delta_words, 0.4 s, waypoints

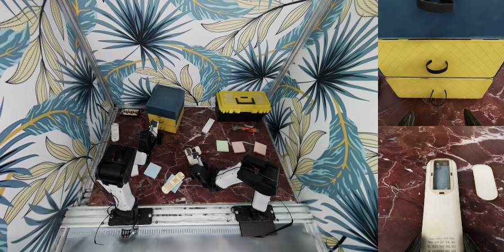R 78 886 378, -28 61 74, 93 -2 36, 43. L -145 798 555, 21 32 92, 97 1 -23, 52. Camera 901, 4 80 60, 100 -5 0

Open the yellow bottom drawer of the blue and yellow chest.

R left 1 up 2 away 1 tipaway 0 close 43 L right 3 up 10 away 15 tipaway 2 cw 1 close 1
